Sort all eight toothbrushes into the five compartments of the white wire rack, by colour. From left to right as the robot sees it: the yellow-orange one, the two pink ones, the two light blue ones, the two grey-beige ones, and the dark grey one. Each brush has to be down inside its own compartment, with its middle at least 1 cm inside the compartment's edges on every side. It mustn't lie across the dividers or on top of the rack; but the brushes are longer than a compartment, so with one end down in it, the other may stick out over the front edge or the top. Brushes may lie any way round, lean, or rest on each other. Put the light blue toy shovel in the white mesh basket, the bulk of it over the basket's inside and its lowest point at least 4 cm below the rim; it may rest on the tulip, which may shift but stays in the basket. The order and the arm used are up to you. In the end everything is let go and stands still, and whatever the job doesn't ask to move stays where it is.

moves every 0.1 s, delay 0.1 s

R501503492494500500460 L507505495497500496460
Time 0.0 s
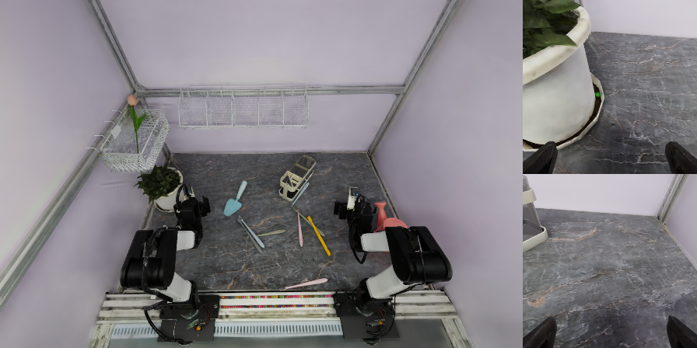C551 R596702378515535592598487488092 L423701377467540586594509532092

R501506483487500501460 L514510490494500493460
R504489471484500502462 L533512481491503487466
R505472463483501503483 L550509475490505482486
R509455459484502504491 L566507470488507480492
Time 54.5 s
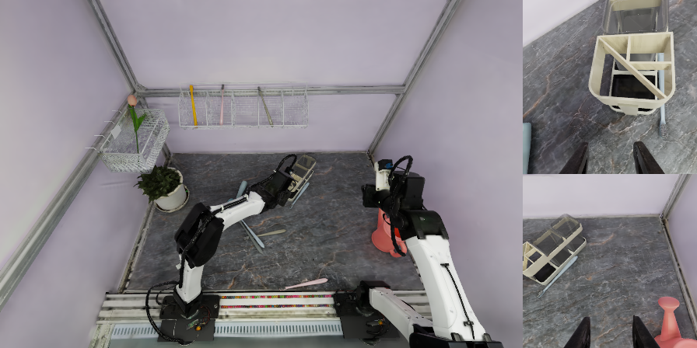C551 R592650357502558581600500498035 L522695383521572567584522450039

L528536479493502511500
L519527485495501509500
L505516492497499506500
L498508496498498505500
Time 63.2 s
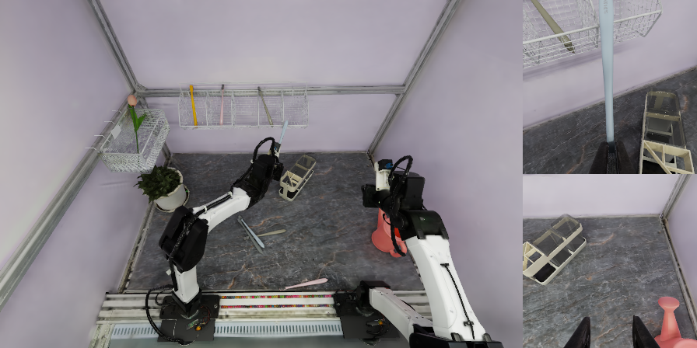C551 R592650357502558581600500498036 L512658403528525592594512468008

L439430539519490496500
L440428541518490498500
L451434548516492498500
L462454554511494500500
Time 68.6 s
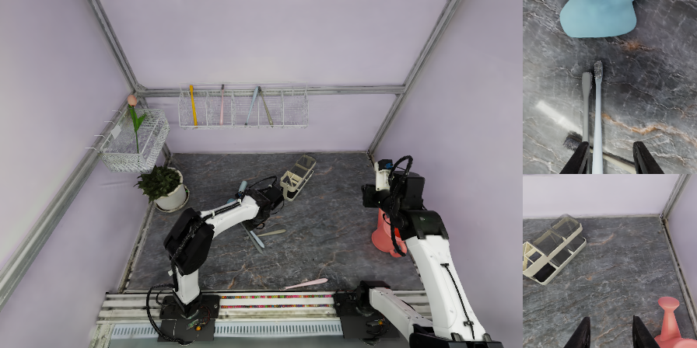C551 R592650357502558581600500498036 L489706352478593528579500562039

L495500497
L498499499
hold
hold
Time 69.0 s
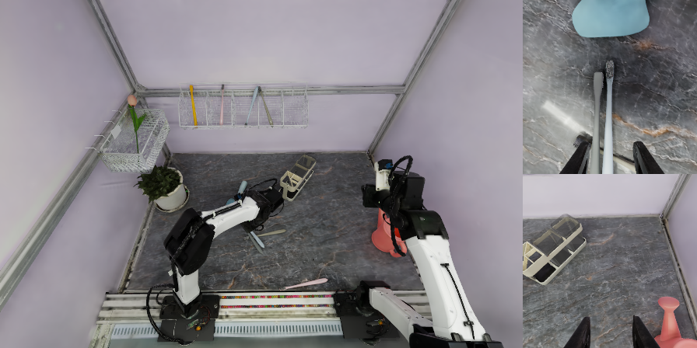C551 R592650357502558581600500498036 L487706351475593527578503562039

hold
hold
L503505504502501498477
L506510506503502497477
L507520506503503497487
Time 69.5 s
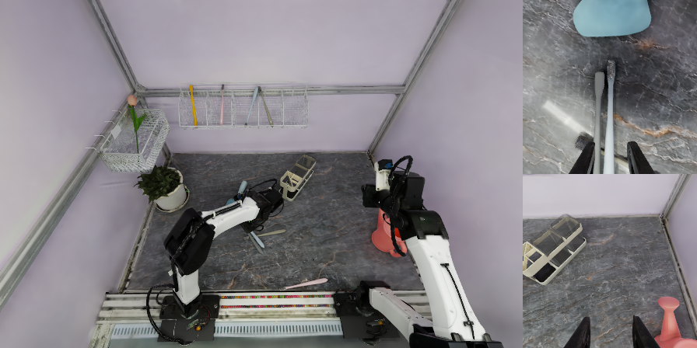C551 R592650357502558581600500498036 L487707351475593527578503562023

L508526507503504496500
L506527506502504498500
L505526505501503499500
L504522504
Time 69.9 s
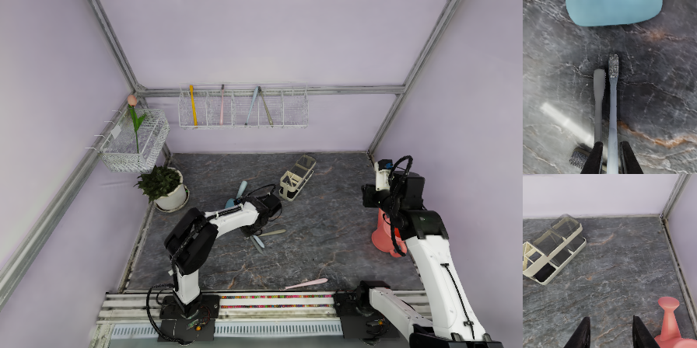C551 R592650357502558581600500498036 L486714350476593528579502561016

L502520502500502500500
L502513502
L502512501
L501512499498502500500
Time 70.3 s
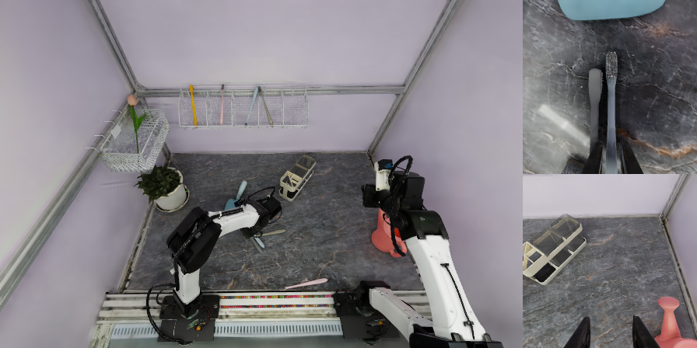C551 R592650357502558581600500498036 L486717350476593529579501561016

L503508501
L504505502
L504505502
L504505501
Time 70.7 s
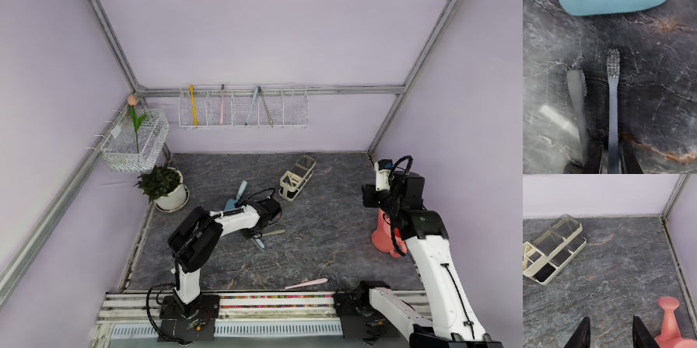C551 R592650357502558581600500498036 L486719350476593529580502560016

L503503501
L502501500
hold
hold
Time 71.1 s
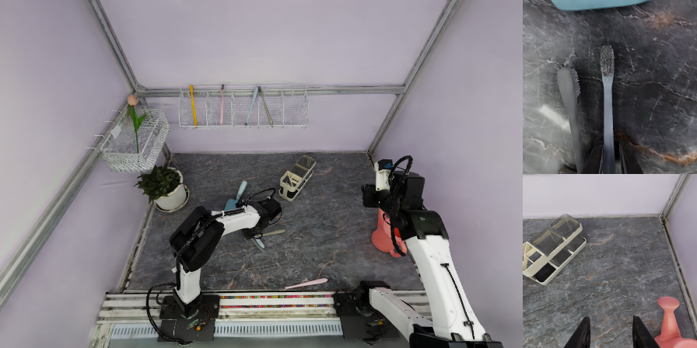C551 R592650357502558581600500498036 L487720350477593528581502559016

hold
hold
L499503500500500501495
L500506500500500500495
L500506500500500500494
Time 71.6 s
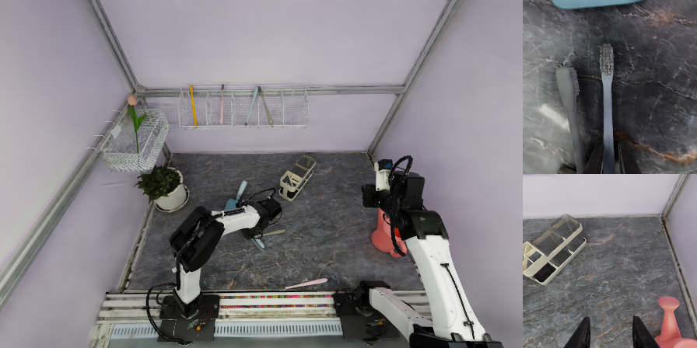C551 R592650357502558581600500498036 L487720350477593528581502559013

L499505500500500501495
L498505499499500501495
L498505499499500501495
L497505498499500501495
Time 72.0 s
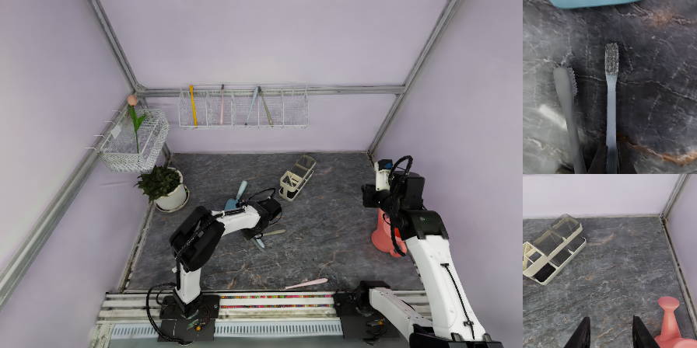C551 R592650357502558581600500498036 L487720350477593528581502559009

L494498495498500503506
L490491491496500505500
L491475492496500504500
L491459493497500504500
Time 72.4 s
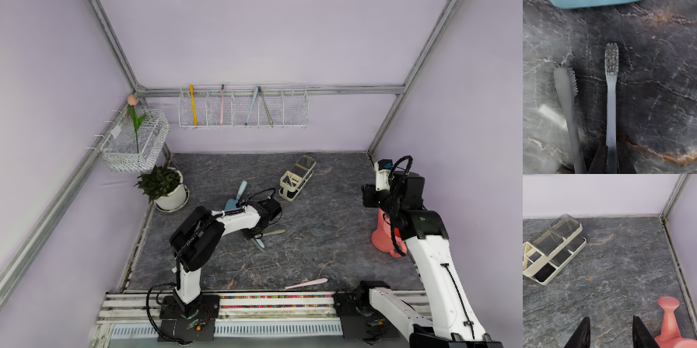C551 R592650357502558581600500498036 L487720350476593527581503559009

L499454500500500500500
L506454507504500496500
L505465506504499496500
L502476503503500497500
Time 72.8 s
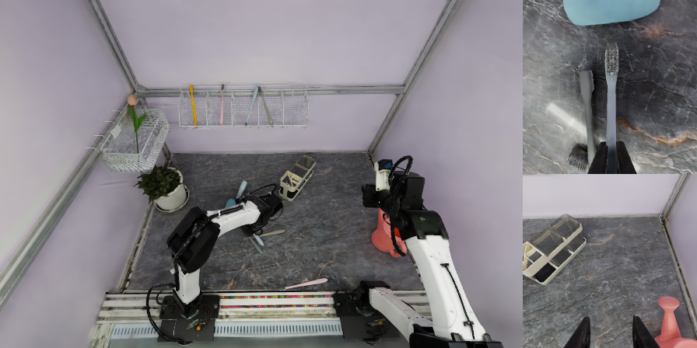C551 R592650357502558581600500498036 L486713350475593526581506559009

L500482500
L500483500502500498500
L501483501502499498500
L501483501503499498500
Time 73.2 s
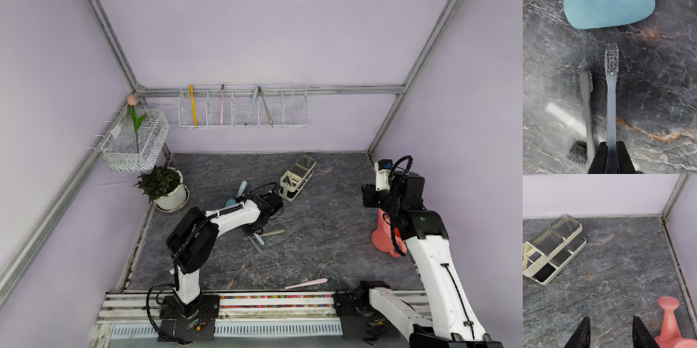C551 R592650357502558581600500498036 L487711350475593526581505559009

L502484502503499498500
L502487502503500498500
L501493502
hold
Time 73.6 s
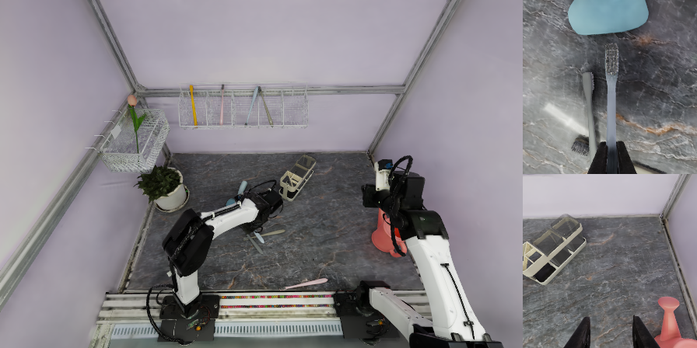C551 R592650357502558581600500498036 L487707350477593528581503559009

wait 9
L502495506502503499500
L503488512504506497500
L504471525509511495500
L503453538515515492500
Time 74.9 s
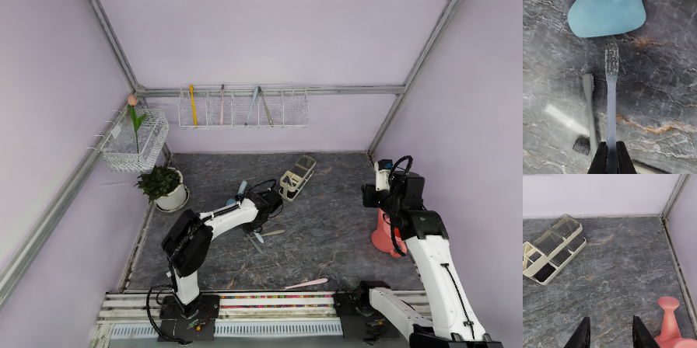C551 R592650357502558581600500498036 L487706351477593529582503556009

L503432552523519490500
L503421560528521491500
L503416564532522494500
L504416566534521497500
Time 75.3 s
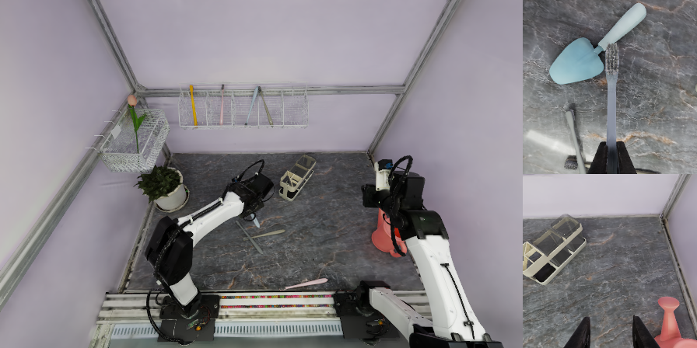C551 R592650357502558581600500498036 L486691362489588545588487545009

L503414566536520501500
L503411565539519503500
L502405564542516506500
L500399563544514508500
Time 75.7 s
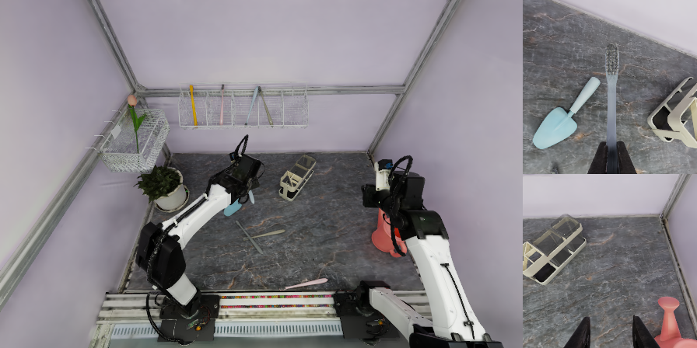C551 R592650357502558581600500498036 L485670381501571570594476523009

L499394562546511510500
L498392561547509512500
L498399560545506515500
L498407559544503518500
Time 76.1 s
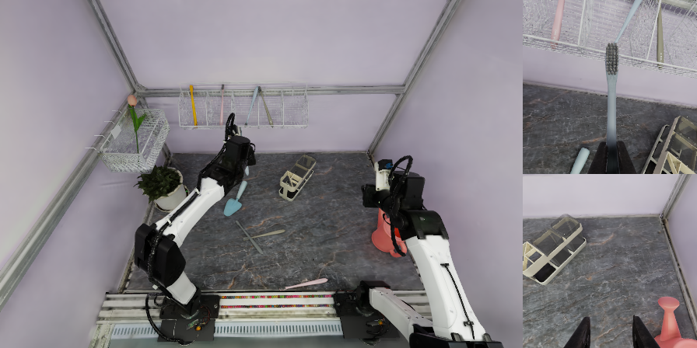C551 R592650357502558581600500498036 L483640401505536593598482502009

L498414557541500519500
L498416554540498519500
L499432556534497514500
L499450558527498510500
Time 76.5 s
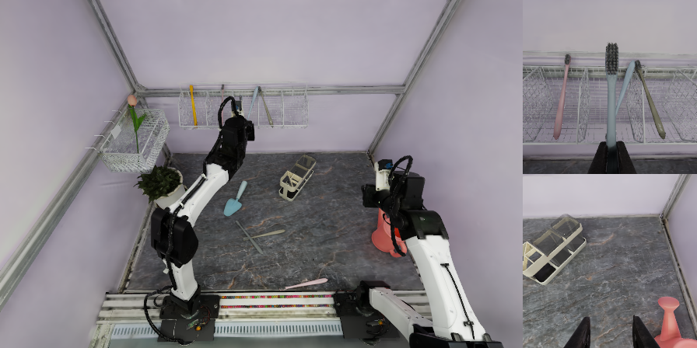C551 R592650357502558581600500498036 L482619420501503600600500499009

L499476559519500505500
L500496559512501502500
L502509546507503501500
L504515533503504501500
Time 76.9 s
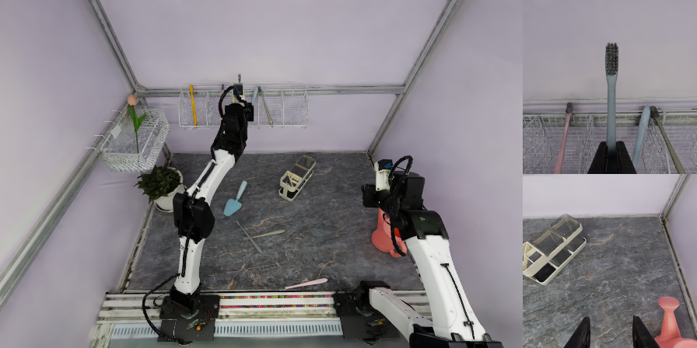C551 R592650357502558581600500498036 L480612439496486599600504505009

L506521522499504502500
L506520518499504502500
L506523518499504502500
L505528520497504502500
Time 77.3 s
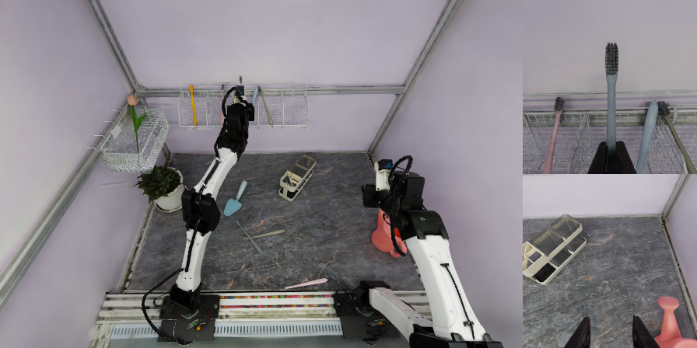C551 R592650357502558581600500498036 L480619446496488599600505505009

L504527521498504501500
L503523519499504501500
L503514513501504500500
L503507508502504500500
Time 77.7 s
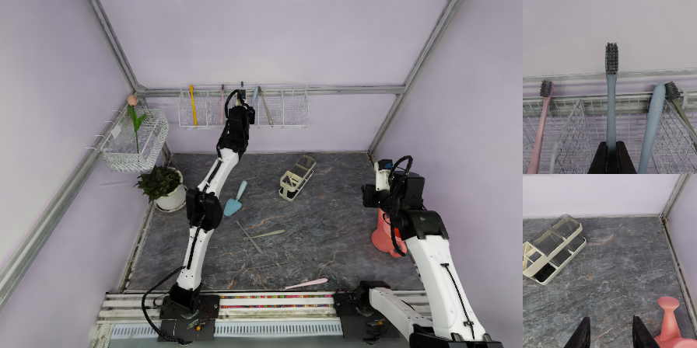C551 R592650357502558581600500498036 L480626450496493600600507505009

L504500505503504499514
L504500505503504499510
L504500505503504499506
L505502505503504500500
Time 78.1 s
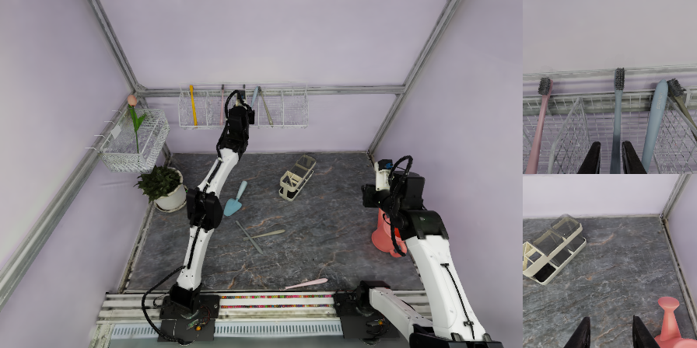C551 R592650357502558581600500498036 L480627451496493600600507505020

L504504505502503500500
L502502504502502499500
L501498502
L500494499
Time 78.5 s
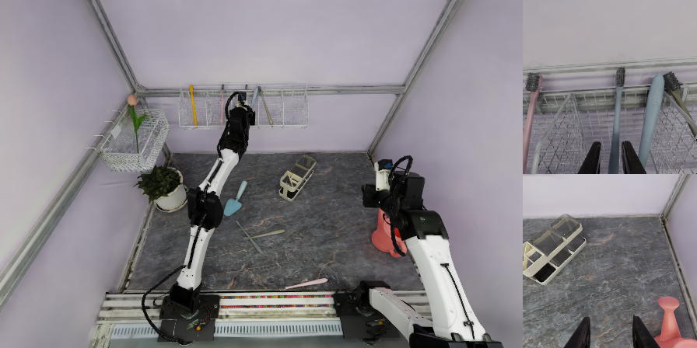C551 R592650357502558581600500498036 L481629452499493600600507502019

L499491498
L499493498
L499495498
L499496498
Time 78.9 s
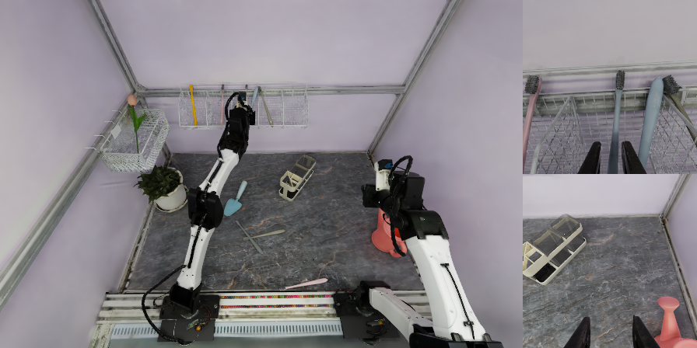C551 R592650357502558581600500498036 L481628453499491600600506501019

L499497498
L499497498
L499497499
L499497498
L499497498
L499497499
L499497499
L499497499
L500497499
L500497499
R494503498499499501500 L498483490502500500500
R488507497498498502500 L497471483503499500500
R470517493496493503500 L495454463505499499500
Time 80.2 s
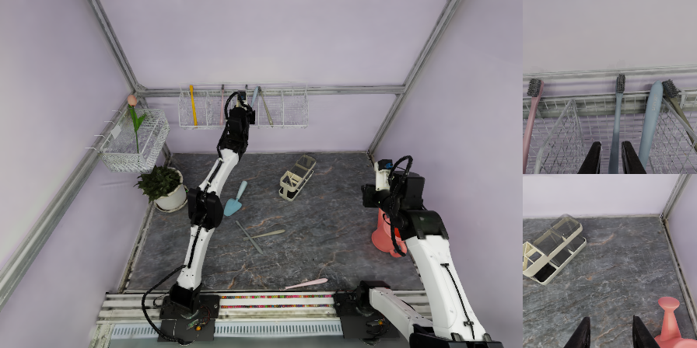C551 R591650357501558581600500499036 L481627452499490600600506501019

R454527490494489504500 L495437446508499498500
R440536487492486503500 L496450428506500498500
R435538487492485503500 L500464418505502498500
R433537488493485502500 L498505418494506502516
